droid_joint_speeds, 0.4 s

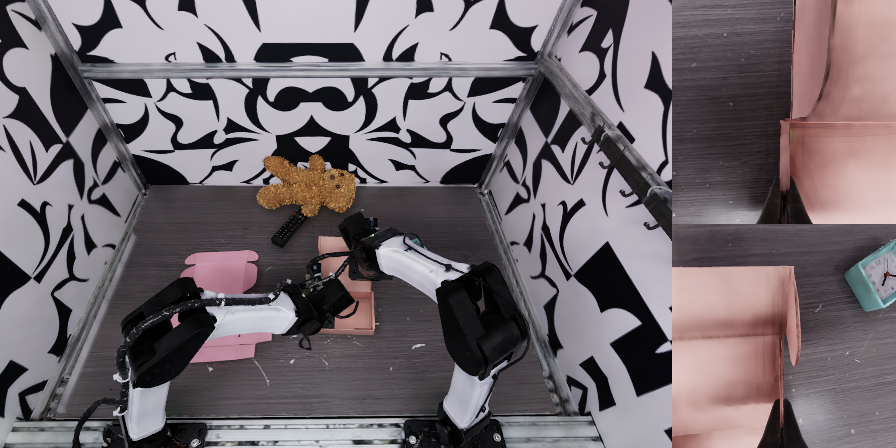R joints 30 102 71 -41 17 31, 364 -156 91, 40 -11 -91, -9 -99 9, 1. L joints -59 114 70 -25 -27 -50, 287 -14 34, 54 -2 -84, -5 -100 -1, 4. Camera -120 -52 878, 63 -2 -78, -1 -100 1

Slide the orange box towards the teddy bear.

[0.00, 0.00, 0.00, 0.00, 0.00, 0.00, 1.00, 0.01, 0.00, 0.01, 0.00, 0.00, 0.01, 1.00]
